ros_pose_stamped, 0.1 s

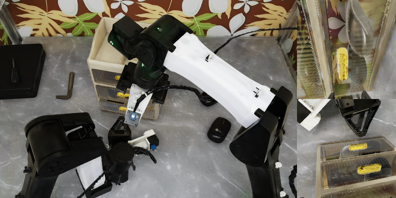R 275 25 226, 19 17 -97, 24 95 21, 74. L 286 89 62, 99 1 -14, -14 2 -99, 26. Camera -125 4 779, 57 0 -82, 0 -100 0
right_pose: {position: {x: 0.2750, y: 0.0255, z: 0.2257}, orientation: {x: 0.131, y: 0.983, z: 0.098, w: 0.084}}
right_gripper: {position: 0.0738}
left_pose: {position: {x: 0.2862, y: 0.0886, z: 0.0621}, orientation: {x: -0.530, y: 0.537, z: -0.456, w: 0.473}}
left_gripper: {position: 0.0264}

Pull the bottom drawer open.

right_pose: {position: {x: 0.2652, y: 0.0204, z: 0.2366}, orientation: {x: 0.123, y: 0.984, z: 0.104, w: 0.079}}
right_gripper: {position: 0.0747}
left_pose: {position: {x: 0.3122, y: 0.0791, z: 0.0622}, orientation: {x: -0.523, y: 0.539, z: -0.467, w: 0.466}}
left_gripper: {position: 0.0261}
